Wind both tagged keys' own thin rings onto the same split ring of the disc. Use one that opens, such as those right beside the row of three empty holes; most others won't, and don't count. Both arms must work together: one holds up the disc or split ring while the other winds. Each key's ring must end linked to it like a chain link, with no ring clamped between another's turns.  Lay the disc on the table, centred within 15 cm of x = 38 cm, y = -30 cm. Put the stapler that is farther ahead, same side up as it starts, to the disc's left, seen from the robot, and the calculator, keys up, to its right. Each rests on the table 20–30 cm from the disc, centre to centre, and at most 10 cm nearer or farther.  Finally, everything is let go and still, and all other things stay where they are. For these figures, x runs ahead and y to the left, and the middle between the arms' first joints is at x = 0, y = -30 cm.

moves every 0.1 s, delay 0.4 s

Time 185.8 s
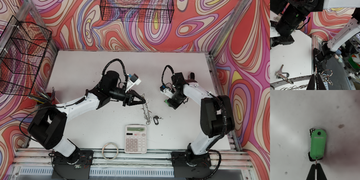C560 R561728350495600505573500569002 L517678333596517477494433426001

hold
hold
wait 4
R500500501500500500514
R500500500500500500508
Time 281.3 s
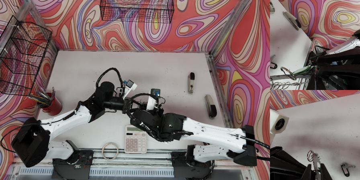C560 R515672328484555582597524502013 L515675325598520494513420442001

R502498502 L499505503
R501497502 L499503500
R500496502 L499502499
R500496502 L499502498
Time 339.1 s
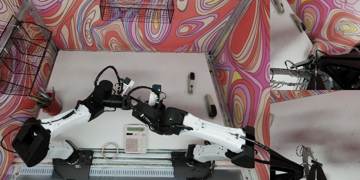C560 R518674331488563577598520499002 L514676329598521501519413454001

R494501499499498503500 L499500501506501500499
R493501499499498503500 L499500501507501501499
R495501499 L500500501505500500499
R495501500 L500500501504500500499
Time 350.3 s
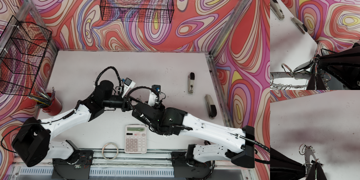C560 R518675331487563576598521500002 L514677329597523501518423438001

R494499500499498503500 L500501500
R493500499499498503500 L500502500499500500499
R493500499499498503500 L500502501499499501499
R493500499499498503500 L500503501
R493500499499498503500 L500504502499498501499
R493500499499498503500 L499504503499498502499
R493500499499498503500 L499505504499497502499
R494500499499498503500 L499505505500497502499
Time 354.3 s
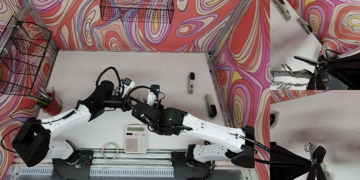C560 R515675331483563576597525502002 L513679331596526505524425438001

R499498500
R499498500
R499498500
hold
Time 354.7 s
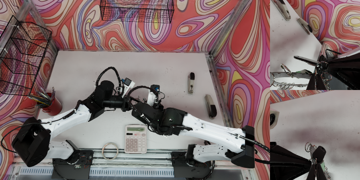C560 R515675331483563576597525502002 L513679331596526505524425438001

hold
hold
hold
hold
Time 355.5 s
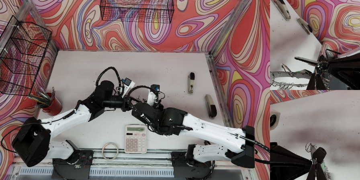C560 R515674331483563576597525502002 L513679331596526505524425438001

hold
hold
hold
hold
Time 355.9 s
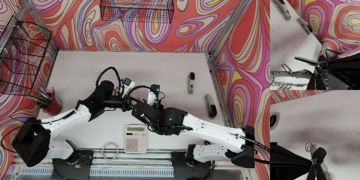C560 R515674331483563576597525502002 L513679331596526505524425438001

hold
hold
hold
hold
hold
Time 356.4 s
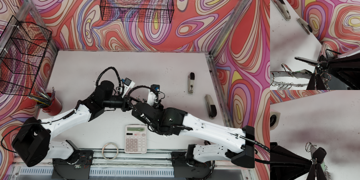C560 R515674331482563576597525502002 L513679331596526505524425438001

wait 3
R502500500501499501500
R504501501
R506502501
R508506500501498500500
R508509500500497498500
R508510500500496498500
R506508500501495499500 L500499499
R504508499502494500500 L501498498501501499499
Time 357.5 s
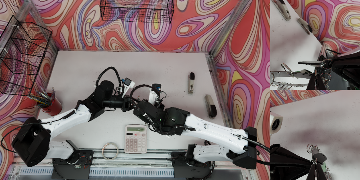C560 R516672331480561576596528502002 L513679331596526505524425438001

R502507499502493500500 L501497498
R500506500502492501500 L501496498501502498499
R499506500502491501500 L501496498501502498499
R499506499503491501500 L501495497501503497499
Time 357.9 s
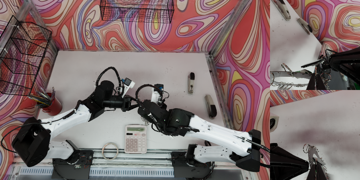C560 R518673331477561576595529506002 L513679331596526505524425438001

R498505499503490501500 L502494496502503497499
R497505499503490501500 L502493495502504497499
R497505500503490502500 L502493495502504497499
R496505499503490502500 L501493495502504497499
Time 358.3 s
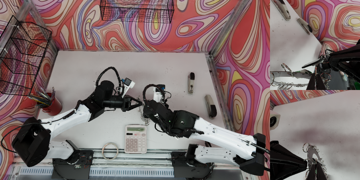C560 R519674331471559576594531512002 L513679331596526505524425438001

R496505499502492501500 L502493496502503497499
R496504499502494500500 L501494496502503497499
R496505499501496500500 L501494497502503498499
R498507499 L501495497501502498499
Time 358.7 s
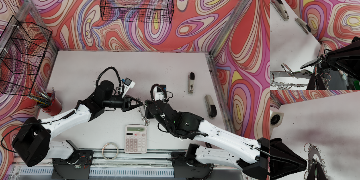C560 R519674331464556575592533520002 L513679331597525504522425438001

R499507499 L501496497501502498499
R500505500 L501496498
L500497499
hold
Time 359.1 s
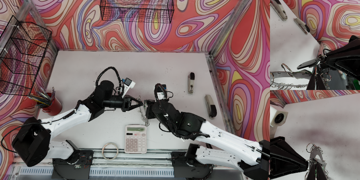C560 R518673331460554574591534525002 L513678330597524503521425437001

hold
hold
hold
hold
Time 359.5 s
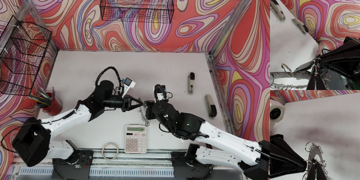C560 R518675331459554573591534526002 L514677330597523502519425436001

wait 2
R499500499
R498499499
R498499499500500501500
R498498500
R497498500500500502500
R496498500
R496498500
R497499499
R497499499
R498499500
R498499500
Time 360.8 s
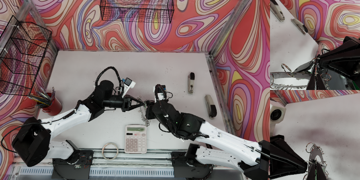C560 R518674331458554573590534526002 L514677330597522501518425436001

R498499500
R498499500
R498499499
R499498499
R499498499
R499498500
R499498500
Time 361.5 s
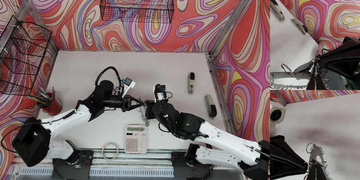C560 R517675331458554573590535526002 L514677330597522501518425436001

R499498500
R499498500 L500500501
R499498500 L500501501501499501499
R499498500 L500502502
R499498500 L499502503
L499503504502498502499
L499503504502498502499
L499504504502498502499
L499504505502497502499
L499504505503497503499
L499505505503497503499
L498505505503497503499
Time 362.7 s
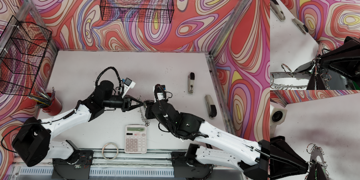C560 R517674331458554573590535526002 L514677330597523502519425436001

L498504505502497502499
L498504505502497502499
L499504504502497502499
L499504504502497502499
L499504504501497502499
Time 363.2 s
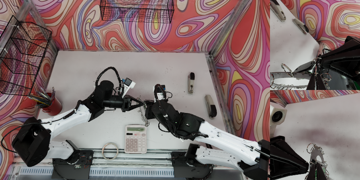C560 R517674331458554574590535526002 L513678330597523502519426435001

L498504505501497502499
L499504504
L499504503
L499504503
L499504502
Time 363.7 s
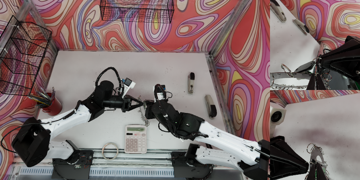C560 R517674331459553574590535526002 L514678330597523503520427434001

L499503502
L499503502
L499503502
L499503502
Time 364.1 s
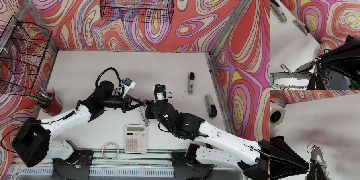C560 R517674331459554574590535526002 L514678330597524503520428434001

L499503502
L499503502
L499503502
L499503502
L499503502
L499503502
L499503502
L499502501
L499503501
L499502501
L499502501
L499503503
L499503504501499502499
L499504505502498502499
L499504506503498502499
L498504507503497502499
L498505508504496503499
R500499500502498498500 L498505509504496503499
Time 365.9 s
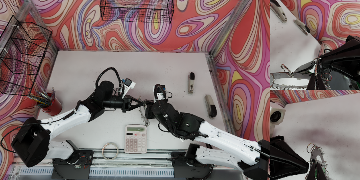C560 R517675331459554573590534526002 L514678330597524504520428433001

R499499500503496496500 L498505509505496503499
R499499500504494494500 L498505510505496503499
R499499499505493493500 L498505510505495503499
R499499499505493493500 L498505511505495503499
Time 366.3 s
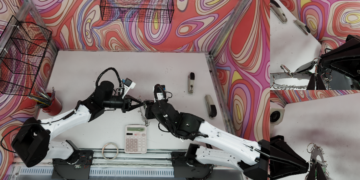C560 R517675331459554573590534526002 L513678330597524504520430431001

R499499499506493492500 L497505512506495503499
R499499499506492492500 L497505512506495504499
R499499499506492492500 L497506512506494504499
R499499499504494494500 L497506512504494503499
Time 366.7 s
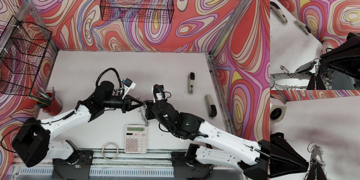C560 R517675331458554573591529531002 L514678330597525504520433429001

R499499499503496497500 L497505512503494503499
R499499499502497499500 L497505512502494503499
L497505512501494503499
L497505511501494503499
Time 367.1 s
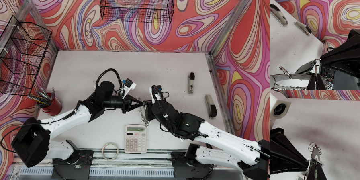C560 R517675331458554573590519538002 L514678330597525504520437425001

L497505511500494503499
L497505511500494502499
L497505511500494502499
L497505511500494502499
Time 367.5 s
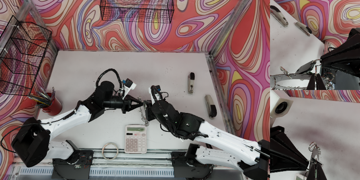C560 R517675331458554573590517539002 L514678330597525505520438424001

L497505511500494502499
L497505511500494502499
L497505511500494502499
L497505511500494502499
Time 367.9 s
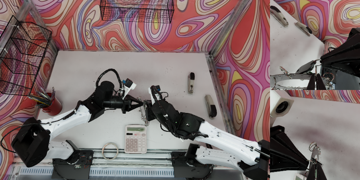C560 R517675331457554573590517540002 L514678330597525505520438424001

R499499499501498499500 L497505512502494503499
R499499499502497497500 L497506512504494503499
R499500499503495495500 L496506513505494504499
R499500499503495494500 L496506514506494504499
R498500499504494493500 L496506514507494504499
R498500498504494493500 L496507514507494504499
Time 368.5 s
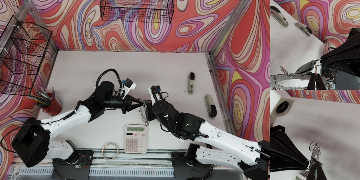C560 R517675331457554573590516541002 L514678330597525505520439424001

R498500498504494493500 L496507515507493504499
R498500498504494493500 L496507515508493504499
R498501498503495495500 L496507515506493504499
R498500498501496496500 L496507515504493504499
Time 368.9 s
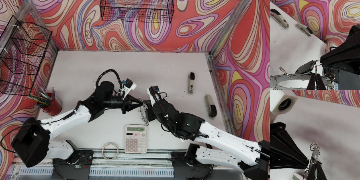C560 R517675331457554572589510545002 L514678331597525505519443420001

R498500498500498498500 L496507514502493503499
R499500498 L496506514502492503499
R499500498 L496506514501492503499
R499501498 L496506514501492503499
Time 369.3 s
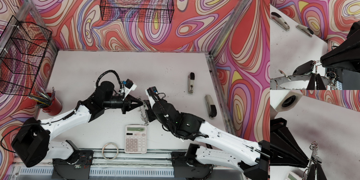C560 R517675331457554572587503550002 L514678331597525506519448417001

R499501498 L496507514501492503499
R499500498 L496506514501492503499
R499500498 L496506514501492503499
R499500498 L496506514501492503499
R499500498 L496506514501492503499
R499500498 L496507514501492503499
R499500498 L496506514501493503499
R499500498 L496506514505494504499
R499501498 L496507514509495504499
R499500498 L496506514512495505499
R499500498 L496506514514496505499
R499500498 L496506514515496505499
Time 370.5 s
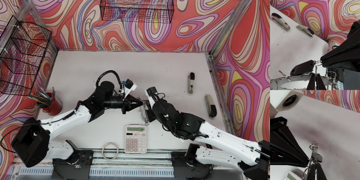C560 R517675331457554572586502550002 L514678331597525506519449416001

R498500499 L496506514516497505499
R499500499496504501500 L497505513515499504499
R500500499492509501500 L498503513513501502499
R501500500489514502500 L500501511512503501499
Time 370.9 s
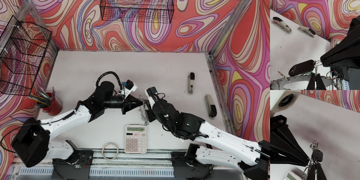C560 R517675331457554572586502550002 L514679331596526507518458411001

R501500500487517503500 L501500511510504500499
R502500501487519504500 L502498511510505499499
R503499501487520504500 L503496511510506498499
R503499501487521505500 L504495510510507497499
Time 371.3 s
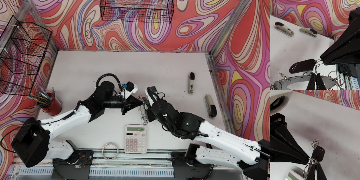C560 R517675331461558571589504546002 L513679332596527507515471405001

R504500501487521504500 L504495509511508497499
R504501501487521504500 L504495508511508497499
R503502500487521504500 L505494507511509497499
R504502500487521503500 L505493506510509496499
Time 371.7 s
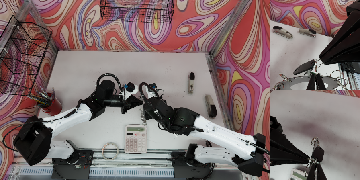C560 R517675331470565570594510531002 L514679332597526504510478403001

R504503500487521503500 L506493506510510496499
R503504500483515502500 L505494504511510497499
R503505500479510502500 L504495503513510497499
R501506499476505501500 L503495501513510497499
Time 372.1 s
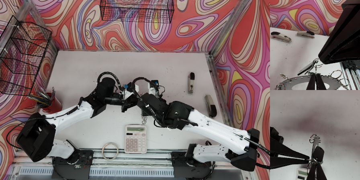C560 R518674331482573565598517509002 L515678333597524498501487401001

R501508497474503500500 L503497498513511498499
R501510495473501499500 L503499496513512498499
R501512493472500500500 L504499494512513498499
R501512492471499500500 L504499492513514497499
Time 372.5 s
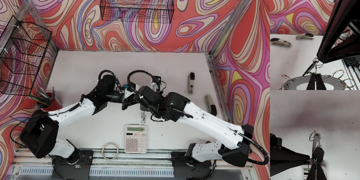C560 R519672333486582555597522493002 L515677335597522494495498400001

R501511491471498500500 L504498492513515497499
R501511490471498501500 L504498491513517497499
R502511489471499503500 L505497490513519498499
R502512488472502506500 L505497488513523500499
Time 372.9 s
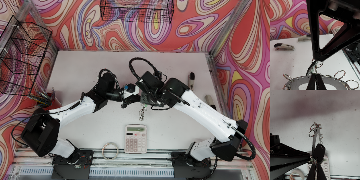C560 R518672334484591538596523486002 L515677336597523492490509401001

R501511487473505509500 L505496487513526501499
R500511486474505512500 L505496486512527502499
R499511485473505514500 L504495484512528502499
R498511485472504516500 L502496483513528502499
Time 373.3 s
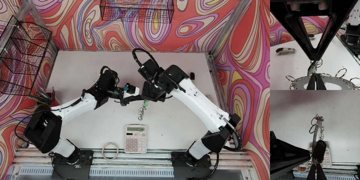C560 R519672335479596518595524479002 L516677337596525487482523404001

R497513484472503517500 L502497482512528501499
R496512483477501513500 L501498481507522499499
R496511484482499508500 L501497481503516496499
R496509485486498504500 L502495482500511494499
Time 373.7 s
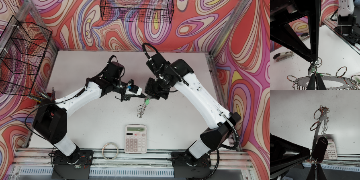C560 R520672336466594504588534467002 L517676338589537473460535415001

R498508489489499502500 L504494486499509493499
R500509491490499501500 L505495488498507494499
R500509492490500501500 L506494489497506494499
R501508493492500500500 L506495491497505494499
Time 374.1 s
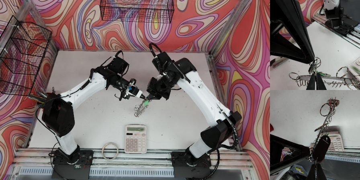C560 R519673334456590495584539462002 L516677337584543465448539424001

R501507494493500500500 L507495494497504494499
R502506495495500499500 L506494496498504494499
R501505495496500499500 L505492496499503495499
R501504496497499499500 L504491497500502495499
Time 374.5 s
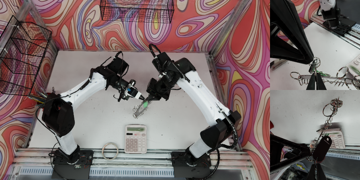C560 R519673333454589491583539461002 L515677336583543463446540426001

R500502497 L504490497500502496499
R500502498 L504490498501501496499
R499502499 L503490499501501496499
R499502500 L503491499501501496499
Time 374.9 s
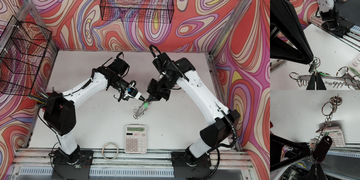C560 R519674333454588488583538459002 L516678335582541461445538426001

R499502500 L503491500501501496499
R499502500 L502491500501501496499
R499502500 L502491500501501496499
L503491500501501496499
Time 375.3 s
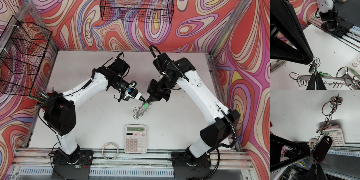C560 R519674332454588487583538459002 L516678335582541460445538426001

L502492500501501496499
L502492500501501496499
L502492500501501496499
L502492500501501496499
L502492500501501497499
L501494499
R500502501 L501494499
R500502501 L501495499
R500502502 L501495499
R500502502 L501495499
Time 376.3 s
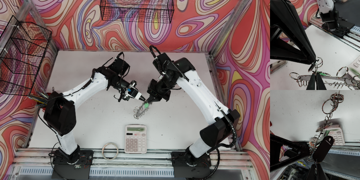C560 R519674331454587486583537459002 L517678335583540460445540426001

R500502502 L501495499
R500502502 L501495500
R500502502 L501495500
R500502502 L501495499
R500502502 L501495500
R500502502 L501496500
R500502502 L501495500
R500502502 L500496499496498500499
R500502502 L499497499492497502499
R500502502 L498498499489495503499
R500502502 L497499498487494504499
R500502502 L497499498490496503499
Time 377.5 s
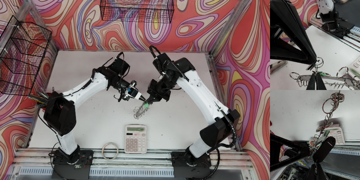C560 R519674331453587486583537459002 L517678335583540460445539426001

R500502502 L497499498493497502499
R500502502501500499512 L497499499496498501499
R500502502501500499512 L497499499497498501499
R501503502502500498508 L497500499498499501499
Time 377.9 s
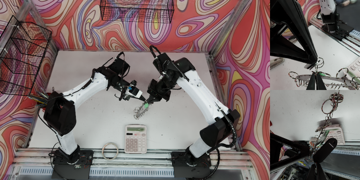C560 R519674331453587486583537458002 L517678335583539460447530421001

R504504505503501496500 L495504498497498504499
R507504510505502495500 L493508496496498506499
R509504511505503495500 L492509496496498507499
R509503511505503496500 L492510496497498507499
